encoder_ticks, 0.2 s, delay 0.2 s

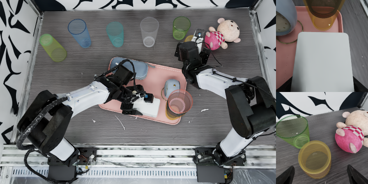R joints 22 106 54 15 33 21, 464 -218 95, 82 -25 -51, -28 -96 2, 88. L joints -38 101 53 -22 36 59, 214 13 42, -15 -62 -77, -97 22 2, 78. Camera 2 1 873, 31 3 -95, 0 -100 -3
2303,3255,2663,2215,2422,2288,88,1611,3202,2653,1793,2454,2714,78

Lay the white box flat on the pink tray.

2284,3321,2708,2263,2390,2271,89,1610,3221,2638,1833,2452,2707,71
